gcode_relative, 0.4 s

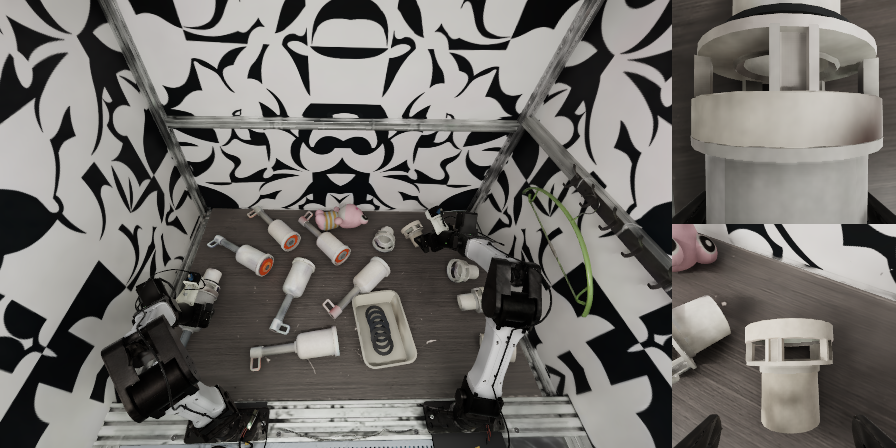R 548 -320 83, 66 34 -67, 44 -90 -2, 80. L 297 455 34, 49 -6 -87, -18 -98 -3, 82. Camera -91 66 900, 65 -5 -76, -3 -100 4

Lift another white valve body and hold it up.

T1 G91 G1 X11.5 Y2.5 Z-29.1 A-0.1 B0.0 C0.5 S79.9
T2 G91 G1 X-9.2 Y-2.4 Z47.7 A-0.1 B0.3 C2.1 S81.8
